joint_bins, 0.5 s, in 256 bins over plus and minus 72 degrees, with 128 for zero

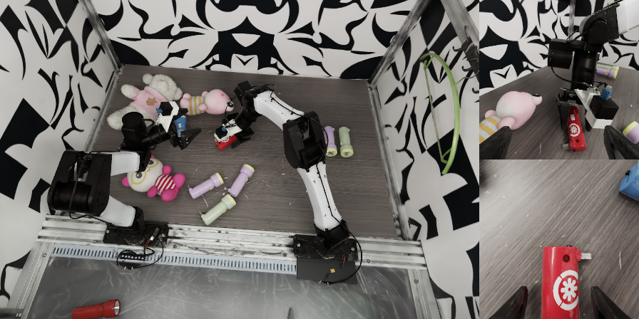R joints 33 140 117 -61 -32 -100, 372 35 32, -21 49 -84, 74 65 20, 59. L joints -3 83 25 51 51 6, 342 158 175, 59 -80 -10, -81 -59 1, 87. Camera -186 -24 918, 47 1 -88, 7 -100 2

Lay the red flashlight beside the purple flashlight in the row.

128 128 127 128 128 128 174 128 128 128 128 128 128 255
